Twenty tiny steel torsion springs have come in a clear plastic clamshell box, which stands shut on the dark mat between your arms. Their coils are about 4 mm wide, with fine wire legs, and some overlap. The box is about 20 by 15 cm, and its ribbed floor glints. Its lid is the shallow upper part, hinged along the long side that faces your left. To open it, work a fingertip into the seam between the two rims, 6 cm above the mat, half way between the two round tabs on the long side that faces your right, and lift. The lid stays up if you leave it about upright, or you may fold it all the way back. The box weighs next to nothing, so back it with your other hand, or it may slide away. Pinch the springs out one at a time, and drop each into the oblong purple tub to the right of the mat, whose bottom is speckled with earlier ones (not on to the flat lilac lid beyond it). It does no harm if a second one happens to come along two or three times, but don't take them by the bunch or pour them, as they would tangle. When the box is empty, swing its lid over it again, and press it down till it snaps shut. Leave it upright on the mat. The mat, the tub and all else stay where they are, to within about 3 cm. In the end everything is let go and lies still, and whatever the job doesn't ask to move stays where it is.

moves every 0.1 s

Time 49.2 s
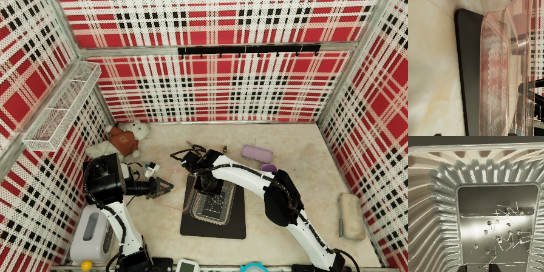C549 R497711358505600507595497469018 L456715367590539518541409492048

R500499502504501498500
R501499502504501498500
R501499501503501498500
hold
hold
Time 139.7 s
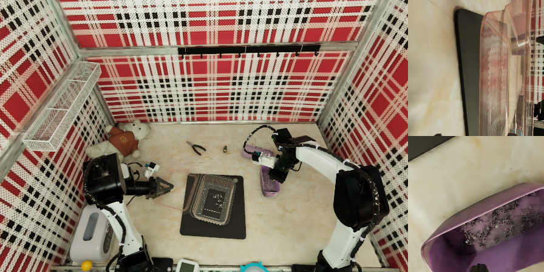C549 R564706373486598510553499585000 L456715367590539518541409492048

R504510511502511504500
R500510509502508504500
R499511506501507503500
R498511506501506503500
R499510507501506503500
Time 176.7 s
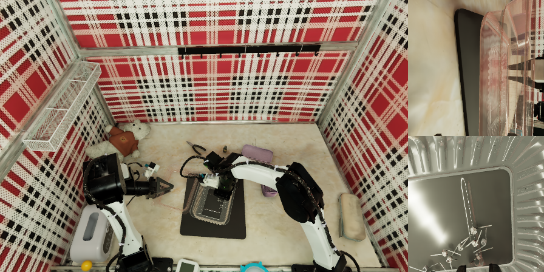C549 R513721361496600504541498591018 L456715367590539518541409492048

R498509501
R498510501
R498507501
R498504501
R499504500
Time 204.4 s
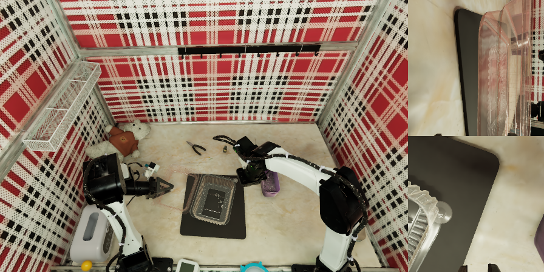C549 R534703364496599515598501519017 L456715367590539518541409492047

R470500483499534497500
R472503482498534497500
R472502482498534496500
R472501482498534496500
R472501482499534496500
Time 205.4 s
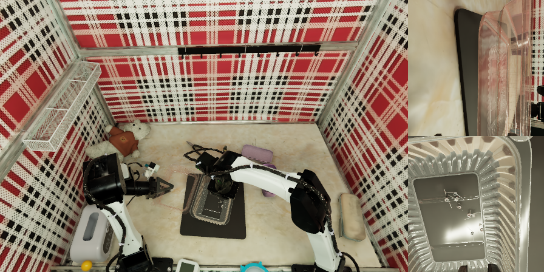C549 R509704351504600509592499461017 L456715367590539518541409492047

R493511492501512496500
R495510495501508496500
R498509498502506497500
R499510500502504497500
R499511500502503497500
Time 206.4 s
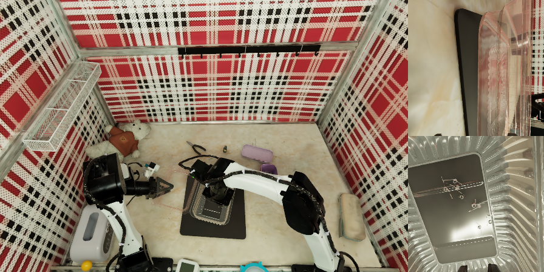C549 R505709348505600508588499453017 L456715367590539518541409492047

R504510501501502496500
R504509500501501496500
R504509500501501495500
R504508500501501496500
R504505500501501497500
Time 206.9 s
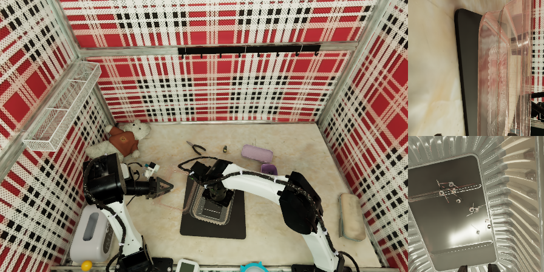C549 R506711348508599508588497452017 L456715367590539518541409492047

R503501500
R502499501
hold
hold
hold
R499508498500503500500
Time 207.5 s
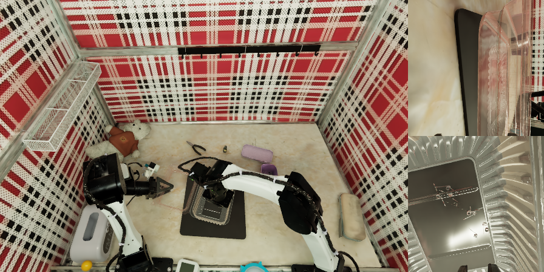C549 R506711348509599509587496452017 L456715367590539518541409492047

R498517496500505500500
R497516496500505500500
R495518497500505501500
R494517499501505501500
R495517500501505501500
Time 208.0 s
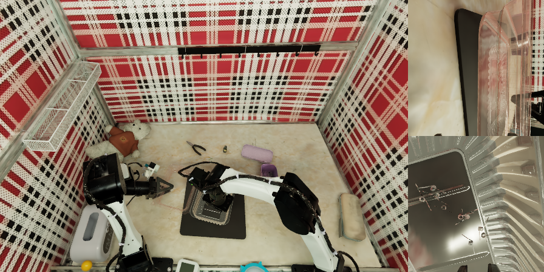C549 R506717347510599508585495447017 L456715367590539518541409492047

R495516500501505501500
R496513500500504501500
R497511501
R497510501
R497511501
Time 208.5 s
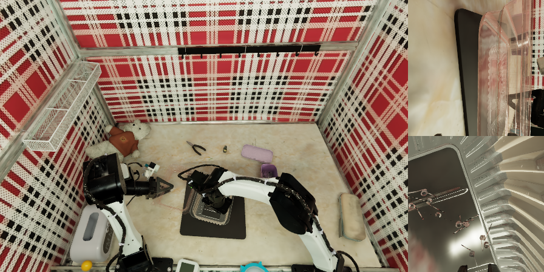C549 R505721346511599508582496444017 L456715367590539518541409492047

R498513500
R498511500
R498507500
R497504501
R497503501
R497503501
R497503501
R497503501
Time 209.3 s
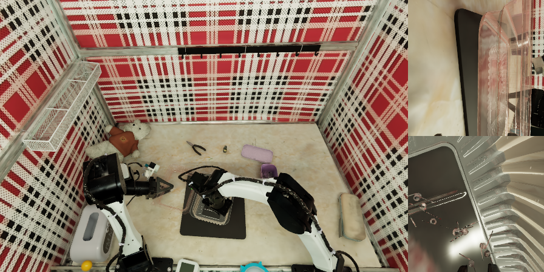C549 R506723346511599508582496443017 L456715367590539518541409492047

R497503500
R498503500
R498503500
R498503500
R498503500
R499503500
R499502500
R499502499
R500502499
R500502499
R500502499
R500502499
R500502499500500500495
R500502499500500500495
R500502499500500500495
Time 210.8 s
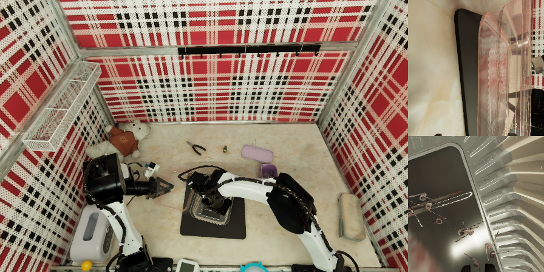C549 R505723347510599509582497443012 L456715367590539518541409492047

R501502498499500500495
R502502498499500499495
R502502498499500499495
R503502497
R504502497
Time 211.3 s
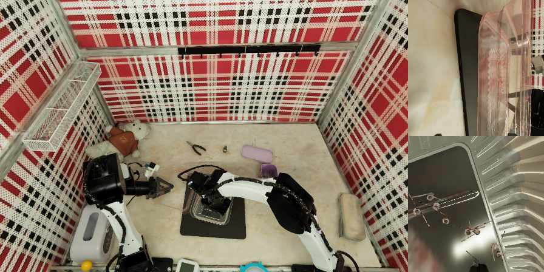C549 R504723347509599509582498443000 L456715367590539518541409492047

R504502497
R504502497
R504495497
R504487497
R504476497
R504464498
R501457503
R497453509
R499462508
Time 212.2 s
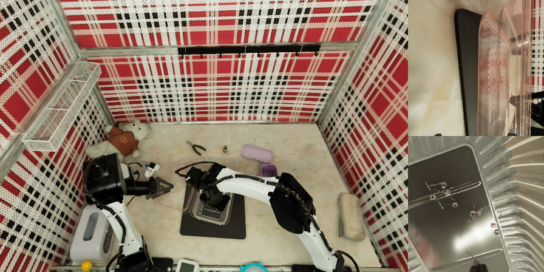C549 R503716348509599507582496443000 L456715367590539518541409492047

R504474505
R507483501
R506484502
R504483503
R503483504
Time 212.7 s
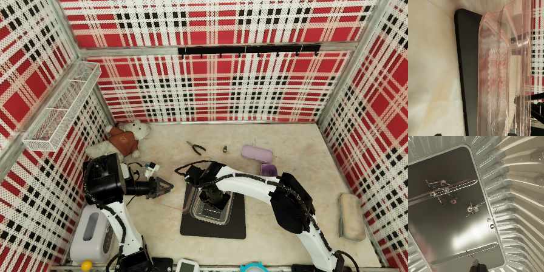C549 R504715347512599506582494443000 L456715367590539518541409492047

R501483504
R500484505503499502500
R499486505503499503500
R499487504503499503500
R499489503502500502500
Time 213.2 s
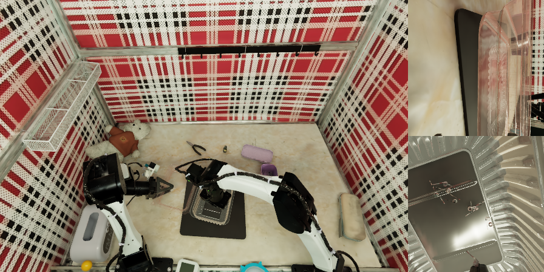C549 R504712348511599506582494444000 L456715367590539518541409492047

R500493502
hold
hold
hold
R503491502501496500500
R507481504501492500500
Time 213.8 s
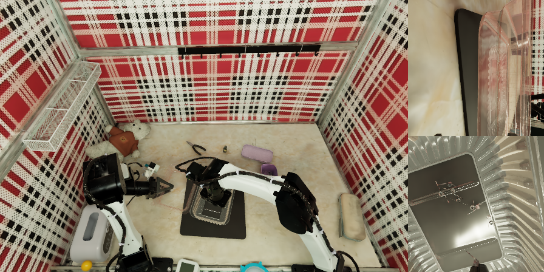C549 R504710348510599508583496444000 L456715367590539518541409492047

R513468509502485500500
R518458513502480501500
R526467518502476501500
R532482520502473500500
R537498520502471499500
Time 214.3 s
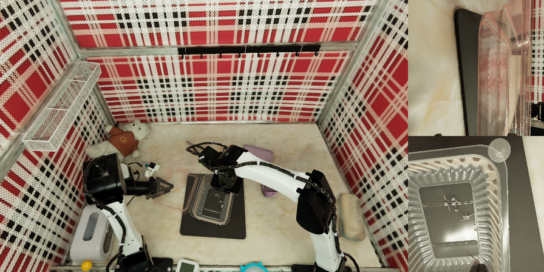C549 R515696354506599513594499465000 L456715367590539518541409492047

R536509521501470498500
R531510523502469500500
R527508525503468502500
R526506525503468503500
R525505525503468504500
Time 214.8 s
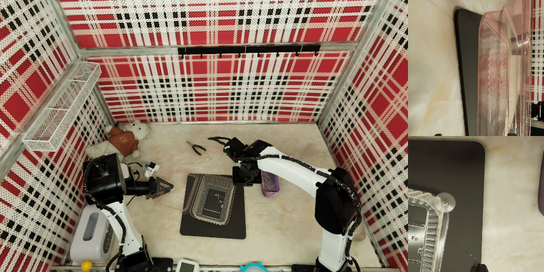C549 R532698362505599514600496493000 L456715367590539518541409492047

R524505524503467504500
R524506523502467504500
R523506523502467504500
R523506524502467504500
R524507523503466504500
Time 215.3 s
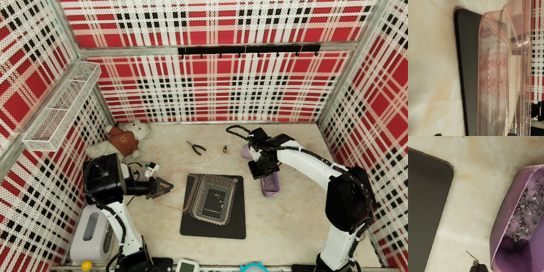C549 R550699372499599517596496528000 L456715367590539518541409492047

R524507522503466504500
R524507522503466504500
R521506522503467505500
R510506515502474505500
R502515512501477505500
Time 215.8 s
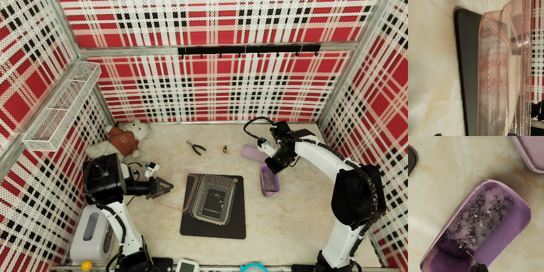C549 R565700379493598517583496556000 L456715367590539518541409492047

R496521511501479505500
R494526510501481505500
R496530509499484505500
R496531505498487504500
R493530503498489504500
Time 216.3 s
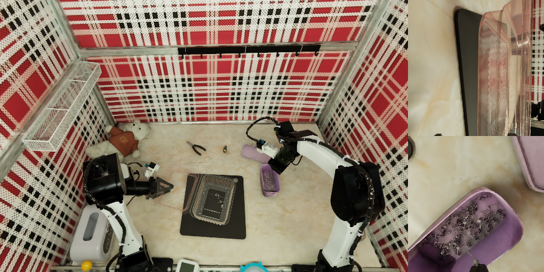C549 R567703382489598518571495570000 L456715367590539518541409492047

R491528501498491504500
R491526501498493505500
R492526501497494505500
R493527501497494505500
R493525500497495504500
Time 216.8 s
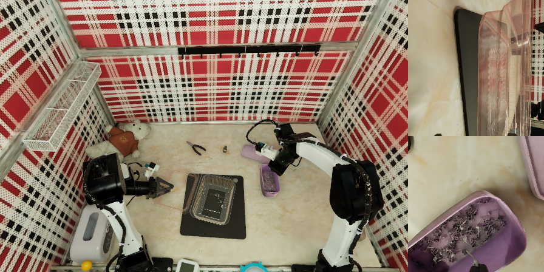C549 R567707383488598518566494575000 L456715367590539518541409492047

R492522499497496504517
R491519498497497504517
R491518498497498504511
R491518498496498504500
R493515497496499504500
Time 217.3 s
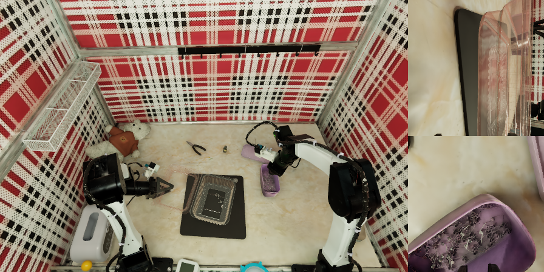C549 R566710383486598517564496576017 L456715367590539518541409492047

R494509498498499503500
R496502499
R498499501
hold
hold
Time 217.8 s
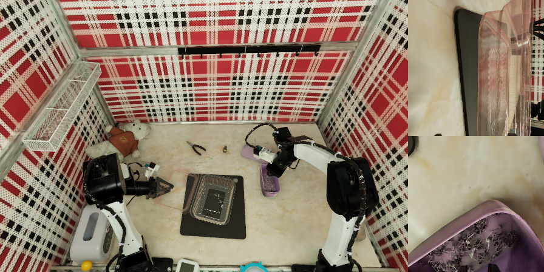C549 R565712383483597515564499577017 L456715367590539518541409492047

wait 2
R498489499500504499500
R496478498499509500500
R490470496499517499500
R483463495500522499500
R476468493500527499500
R475474492500530499500
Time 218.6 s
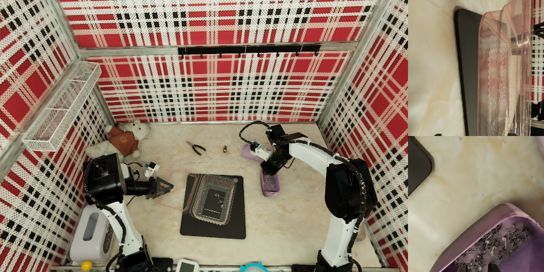C549 R559708381486598514574501567017 L456715367590539518541409492047

R476481493500532499500
R476485494500533499500
R476485495501534499500
R475486497502535499500
R475489497501535498500
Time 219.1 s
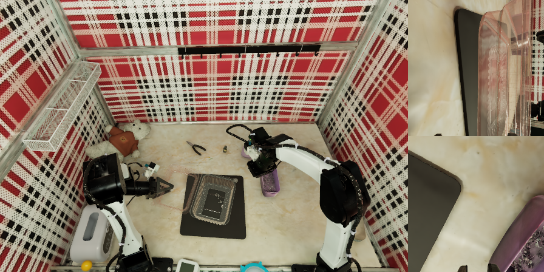C549 R546704376492598515593502536017 L456715367590539518541409492047

R476492496500535498500
R476496496499535498500
R478499494499535497500
R478499494499535497500
R477498494499534497500
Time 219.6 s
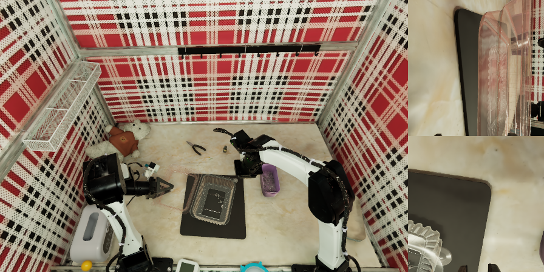C549 R532704373498599515600502502017 L456715367590539518541409492047

R477497494499534497500
R478497494499534496500
R479498493499534496500
R480498492499534496500
R481499491499534495500
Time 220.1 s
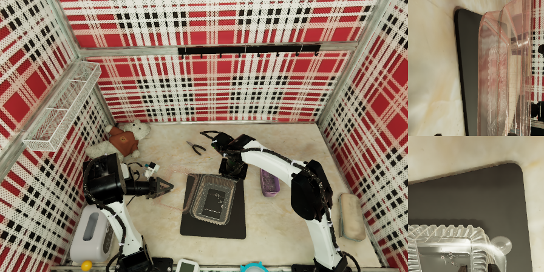C549 R519704371502599512594502467017 L456715367590539518541409492047

R481499491499534495500
R481499490499534495500
R482499489498534494500
R487504488498530494500
R492508488499525494500
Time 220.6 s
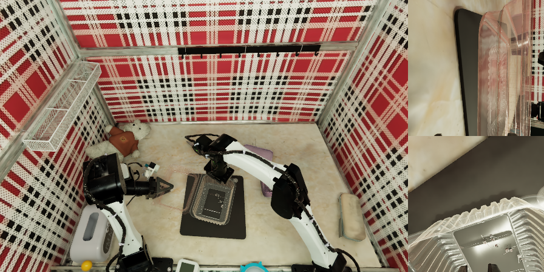C549 R506704369505600508578501437017 L456715367590539518541409492047

R498511487499520493500
R501507492500515494500
R501506496501510495500
R504506497501507495500
R503507497502505495500
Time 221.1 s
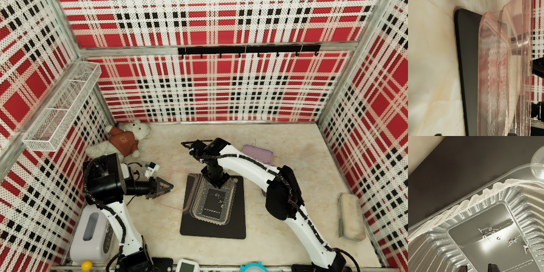C549 R504707366508600505568498427017 L456715367590539518541409492047

R503509497502504496500
R502511496502503496500
R503513497501502495500
R501509499502502496500
R502506500502502497500
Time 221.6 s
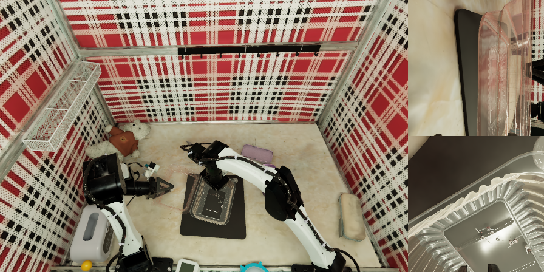C549 R503710365508600504568497426017 L456715367590539518541409492047

R503506500502502496500
R504505500502502496500
R504504500502502496500
R505504499502502496500
R505504499502502496500
